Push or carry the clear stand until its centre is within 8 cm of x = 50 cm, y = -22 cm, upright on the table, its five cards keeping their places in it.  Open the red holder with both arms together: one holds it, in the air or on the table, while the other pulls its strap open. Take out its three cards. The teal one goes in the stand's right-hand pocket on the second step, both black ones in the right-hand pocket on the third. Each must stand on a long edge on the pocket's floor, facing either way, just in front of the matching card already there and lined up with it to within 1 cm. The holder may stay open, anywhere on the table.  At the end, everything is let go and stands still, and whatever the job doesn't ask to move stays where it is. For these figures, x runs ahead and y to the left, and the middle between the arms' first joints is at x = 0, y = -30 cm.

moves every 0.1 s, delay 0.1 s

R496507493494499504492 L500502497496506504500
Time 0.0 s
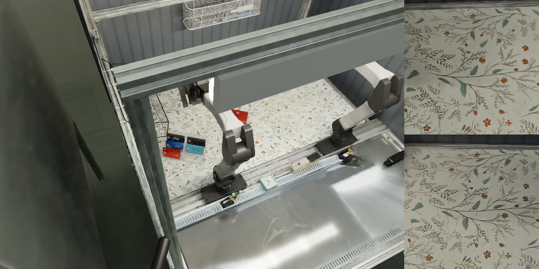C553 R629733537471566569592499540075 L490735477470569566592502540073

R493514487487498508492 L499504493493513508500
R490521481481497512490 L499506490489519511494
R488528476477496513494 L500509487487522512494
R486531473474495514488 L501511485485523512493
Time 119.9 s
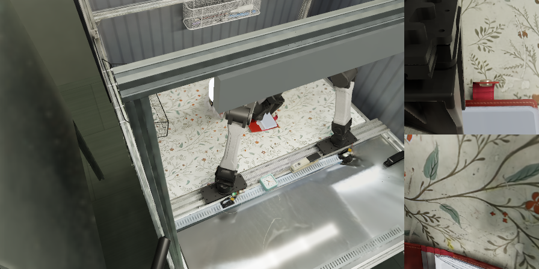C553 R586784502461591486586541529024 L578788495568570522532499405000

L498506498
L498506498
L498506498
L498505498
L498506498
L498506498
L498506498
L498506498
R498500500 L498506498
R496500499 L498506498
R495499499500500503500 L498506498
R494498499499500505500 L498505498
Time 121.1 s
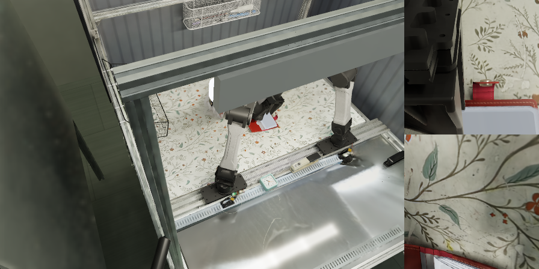C553 R586784502462591487587541529024 L578788495568570522532499405000

R493496498496500512500 L498506498
R493494498493499519500 L498505498
R492491497491499526500 L498506498
R491486495491498529500 L498506497
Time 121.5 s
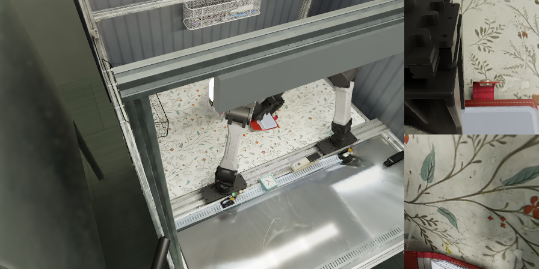C553 R586785502455588485584547526024 L577788495568570522532499405000

R490484496492497530500 L498506498
R490483496493496531500 L498506497
R489481495493496532506 L498506497
R488480495493496533506 L498506497
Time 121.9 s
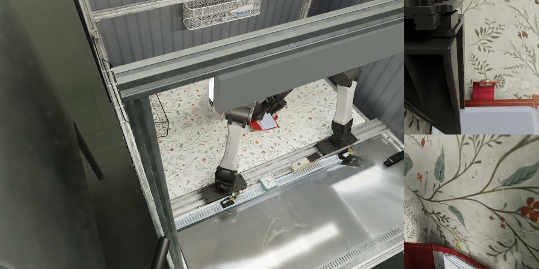C553 R586784502436574479572567517025 L577788495568570522532499405000

R488482495496495526500 L498506498
R489484495498495518500 L498506498
R488485495499495513500 L498506497
R492488495499496509500 L498505497
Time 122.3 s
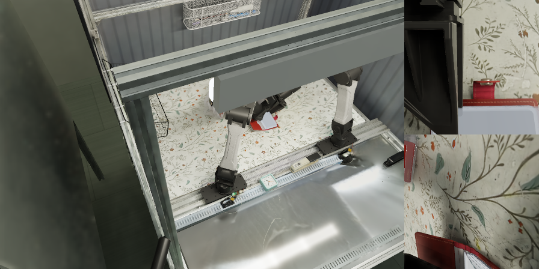C553 R584781502422558476555582518029 L577788495568570522532499405000

R498493495498498505500 L499504497
R501495495497499502500 L500503497
R502498495497499501500 L499503497
R503499496 L500503498
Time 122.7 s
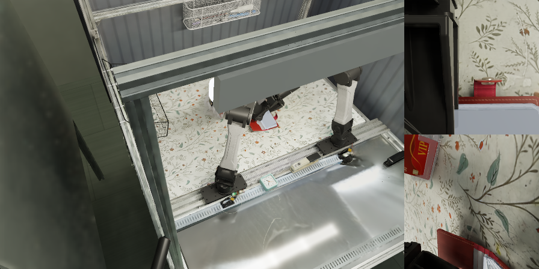C553 R582780502420554475551584519029 L577788495568570522532499405000

R503500497 L500503498
R503501498 L499503498
R503502498 L499503498
R503502498 L499503498
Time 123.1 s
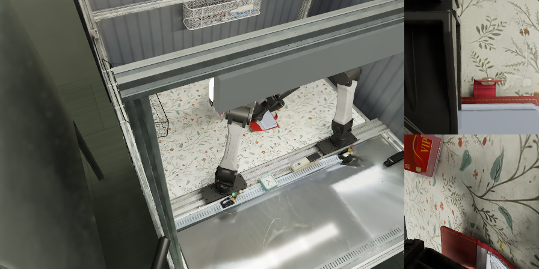C553 R582779501420553473550585517029 L577788495568570522532499405000

R502501499 L500503498
L500503497
L499503498
L499503498
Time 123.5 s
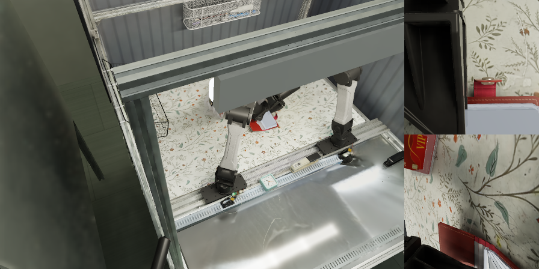C553 R583780500420554472551584516029 L577788495568570522532499405000

L499503498
R498498501500500502500 L500498499
R497496501500500504500 L500493500
R497495500499500505507 L500481500
R496494500499500507507 L500469500
R496495501499501506500 L500470500
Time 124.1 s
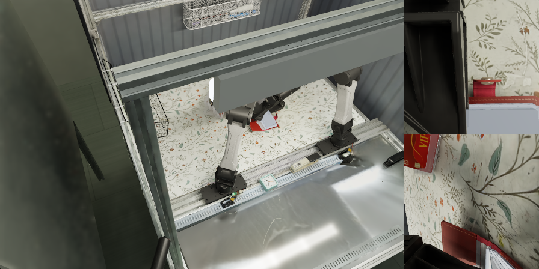C553 R583779500419551472549586516037 L577788495566572521532499405000

R497495502499501505500 L501471502
R497496503500501503500 L491468497503500495500
R498496504 L480464492505500492500
R498497504 L479463490506500491500
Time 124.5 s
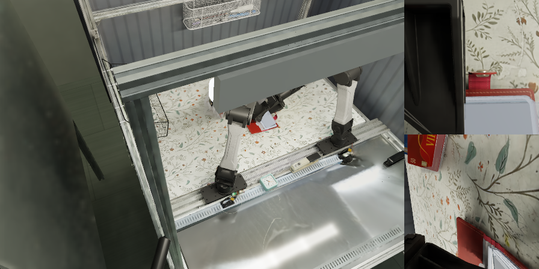C553 R582779499418549471547587515036 L574788492564575519532496405000

R498497503 L475460490507500489500
R499498503 L480458494509502487500
R499498503 L484457494510503487500
L493459500510503488500
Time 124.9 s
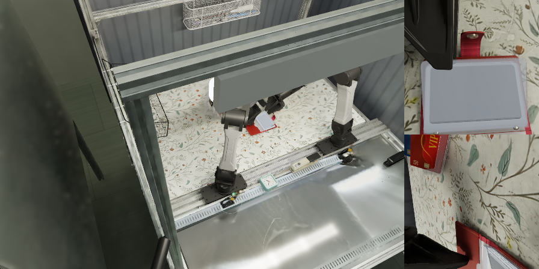C553 R582778500417548472546588515036 L563787486565573520536493407000

L497460502511504489500
L498462502511504489500
L497463501510503489500
L496463502510502490500
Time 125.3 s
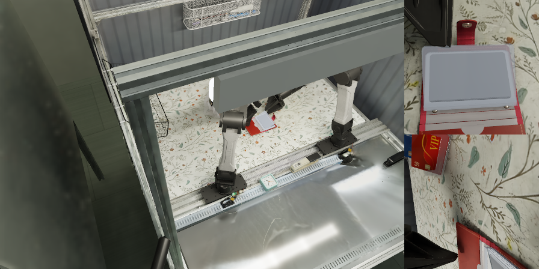C553 R582778500417548472546588515036 L559785483568570520535493407000

L498463504510503490500
L500464504510503491500
L500464505510503491500
L500465504510502491500
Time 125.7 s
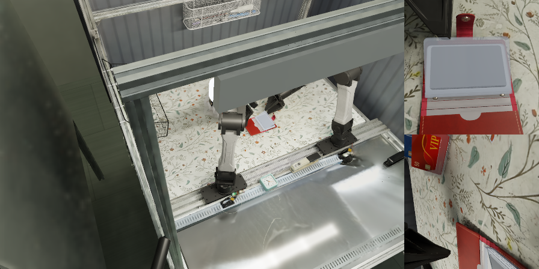C553 R582778500417548472546588515036 L556783481570568521535493407000

L500465505510502492500
L502466506509502492500
L505467508509502493500
L506467509509502493500
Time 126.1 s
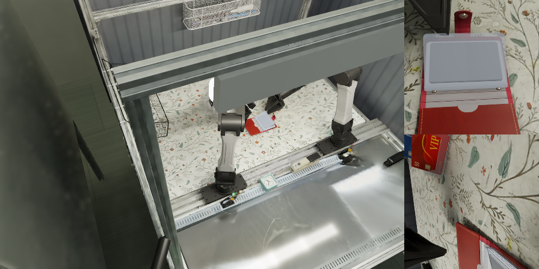C553 R582778500417548472546588515036 L554783480571567521535492406000

L506467510510502493500
L506467510510502493500
L506467511510501493500
L506470510509501494500
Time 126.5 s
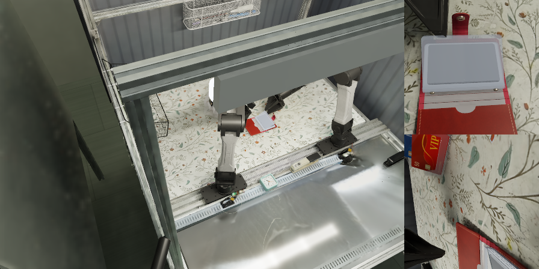C553 R582778500417548472546588515036 L554781480572566521534493406000

L505478509507501495500
L503487507504501497500
L501494506
L500498504
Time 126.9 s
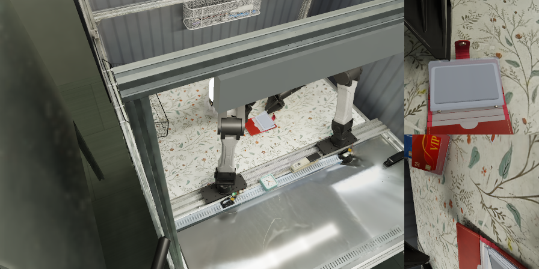C553 R582778500417548472546588515036 L556775482576561524532497405000

L500500502
L499501502
L499501502
hold
L499502501
L499502500
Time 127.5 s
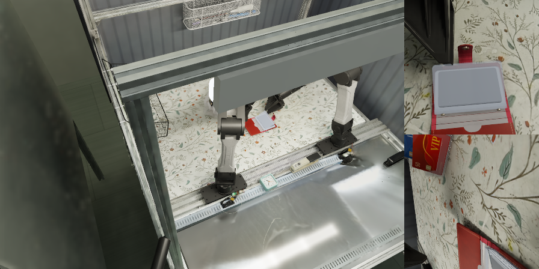C553 R582778500417548472546588515036 L556774483576560525532498405000

L499502500
L499502500
L499502500
L499502500
R494496497 L500502500
R488492495 L500502500
R481490494 L500502500
R476489494 L500502500
R473491495 L500502499
R472494497503502500500 L500502499
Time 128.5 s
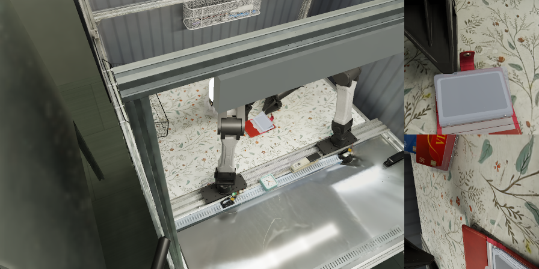C553 R577776497418548469546588514036 L556774483576560525532498405000

R471499498503503500500 L500502499
R470503498502503500500 L500502499
R471510499502504500500 L500502499
R473517499501504499500
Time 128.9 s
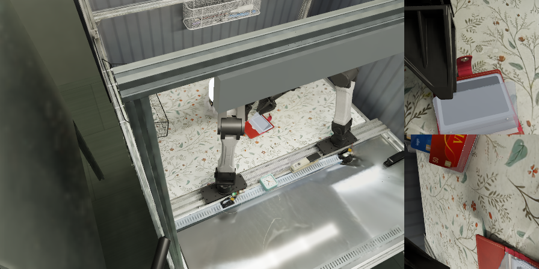C553 R569774494417547469544588515036 L556774483576561525532498405000

R494508505501504499500
R513496513501504499500
R522489515502503500500
R534488516 L509504503499500503500
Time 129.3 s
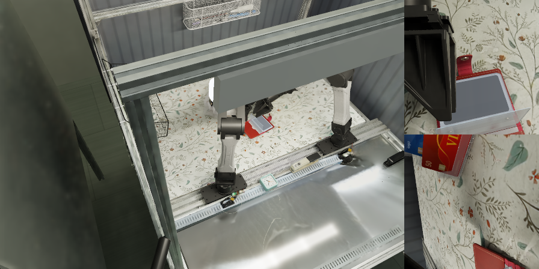C553 R567776495417548470546588514036 L556774483575561525532498405000

R540490511 L517506506498500506500
R539496504 L520507508497499507500
R538505500499497499500 L521505510498499507500
R534510496498497499500 L516503512499497507500
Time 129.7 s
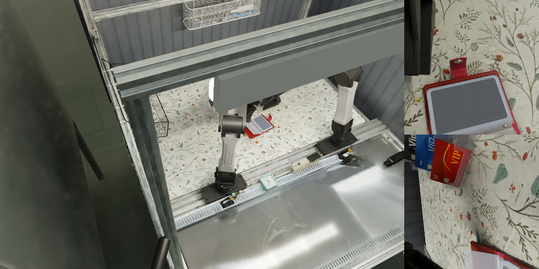C553 R577772503416547475545588515036 L561777483573565522531497405000

R530511494498497499500 L513503512499497507500
R526509495499497499500 L512502510498497506500
R518507494 L508501507499498504500
R514508493499497500490 L503499504499498502500
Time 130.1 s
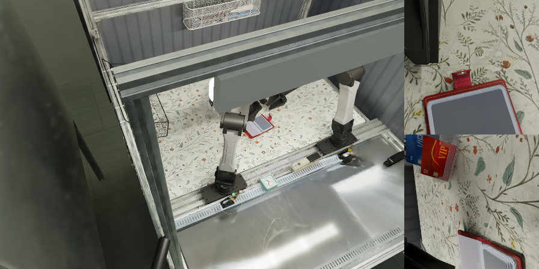C553 R585774504416548474546588515036 L565779486568570522531499405000

R512509494499498500490
R512510496 L500498501
R512512496 L501498501
R512514495 L501498501
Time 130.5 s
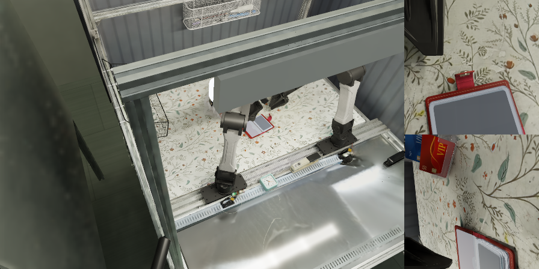C553 R587774504416548474545588516027 L565779487567571522532499405000

R512515494497499499500 L501498501
R511515494497499498500
R509513493497499498500
R507510493497499499500 L500501498
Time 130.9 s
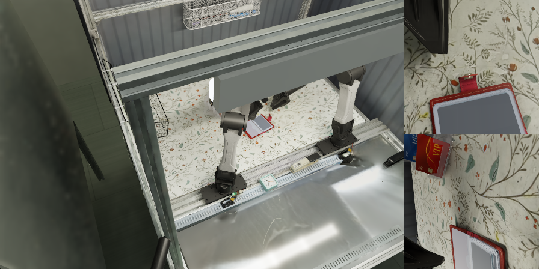C553 R589776505416548473545588517026 L566778488567571523533499406000

R505509493497499499500 L500502497
R505509493497500499500 L500501498
R505508493497500499500
R505508494497500499500
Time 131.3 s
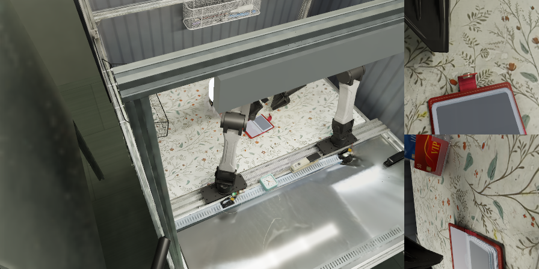C553 R590777504416548473545588516026 L565778487567571522533498406000

R504507495
R502504498
R501502499
hold
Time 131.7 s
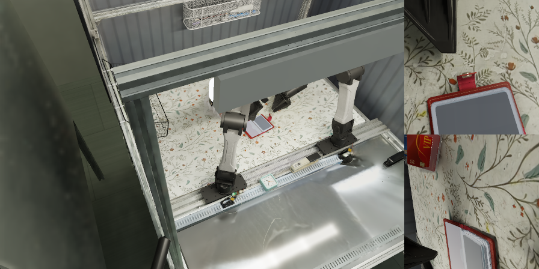C553 R591778503417548472546588514026 L565778487567571522533498406000

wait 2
R503497503501505500500 L504506497500494500525
R506495505500510500500 L507511495500487500525
R509491506500515500500 L509516492500482500540
R507485511502517500500 L508513494502479500525
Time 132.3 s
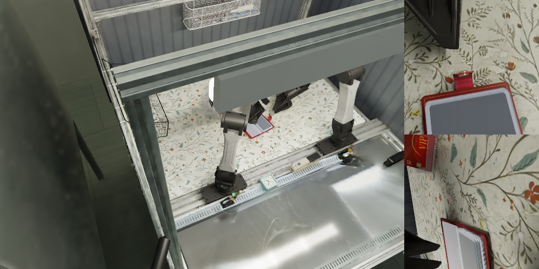C553 R593780502416547474546588510026 L567782484565573523538496408030

R502484514504514500500 L505499505506482499516
R498488514505509500500 L503489514508487498500
R496494511504506499500 L500488514507492498500
R498497507502504498500 L499495510506495499500
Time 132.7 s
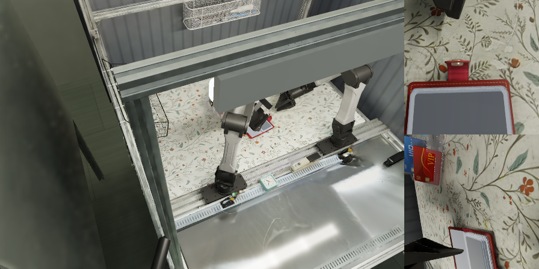C553 R594776504413546484546589506026 L569786482560574531550495414049

R499497505502503498500 L499500506505497499500
R499497505502503498500 L499501504504498499500
R499497504502502499500 L499504502503499499500
R499497503 L499506502
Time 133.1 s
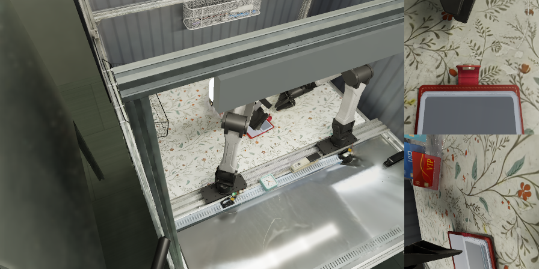C553 R594776505413547486547588506026 L569786484559573535552498415049

L499509501
L498512500
L498513499
L498510499
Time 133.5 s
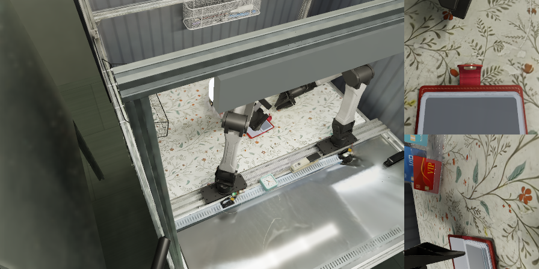C553 R594776505413548488548588506026 L569788485560572536552498415049

L498509499
L498509498
L498509497
L497508497
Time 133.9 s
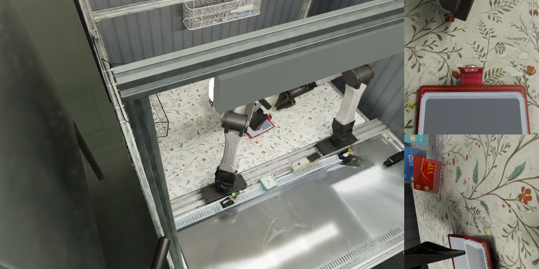C553 R594776505413548488548588506026 L570788485560571537553499415049

L497508496
L497508496
L497508496
L497508496
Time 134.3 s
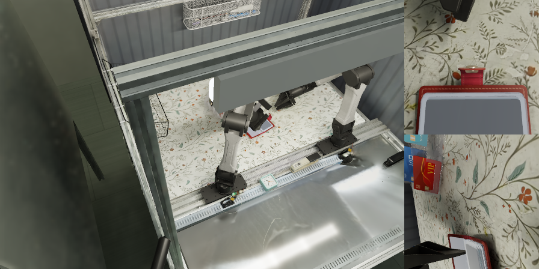C553 R594776505413548488548588506026 L570788485560570537553500415049

L497508496
L497508496
L497508496
L497508496
L497508496
L500508500498504501500
L504508504498508501500
L507508507498512501500
L509508508497514502500
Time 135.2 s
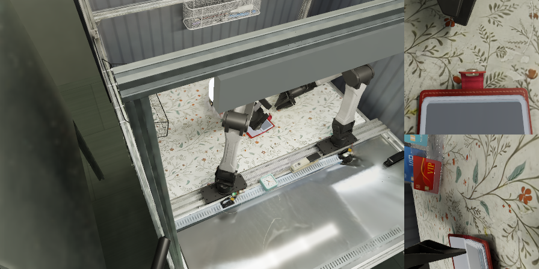C553 R594776505413548488548588506026 L571788487562569537551500414049

L500500500500500500500
L500500500500500500500
L493501488
L493501488
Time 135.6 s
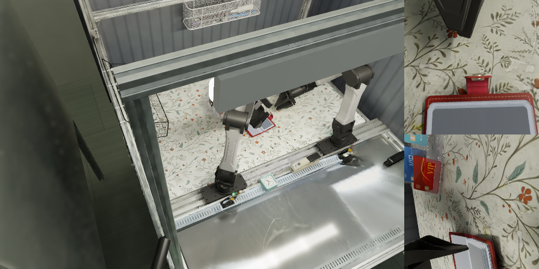C553 R594776505413548488548588506026 L572788490564568537549502413049

L493501489497499502500
L493502489496499502500
L493502489496499502500
L493502489496499502500
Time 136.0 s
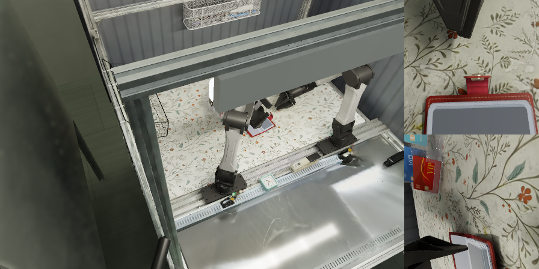C553 R594776505413548487548588506026 L572788489564567538549503413049

L496501491494501502500
L499501495493503502500
L504501499493507502500
L507500505495510502500
L511500509497513501500
